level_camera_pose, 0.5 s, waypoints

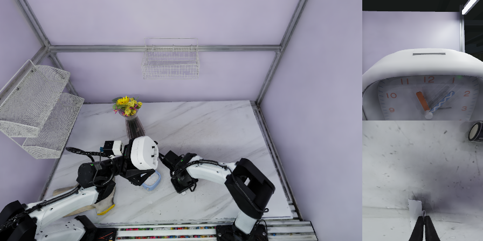R 16 864 312, -4 100 4, 87 1 50, 1. L -84 513 274, 89 -45 1, 1 0 -100, 90. Camera 889, 0 78 63, 100 -1 0
R504716328496600504587501550001 L479628319589455501501500400090

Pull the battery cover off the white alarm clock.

R506717327500600501586499551000 L479628319589455501501500400049
